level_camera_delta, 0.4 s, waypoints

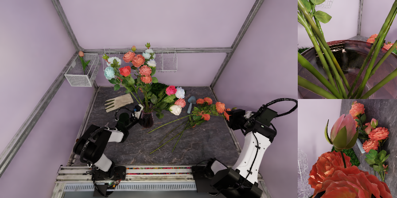R 451 610 380, -12 58 80, 18 81 -56, 48. L -20 709 466, 75 6 66, 67 -1 -75, 66. Camera 880, 0 78 63, 100 0 0

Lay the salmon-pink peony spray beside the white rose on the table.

R485634452459519527495 L500500500500500500497
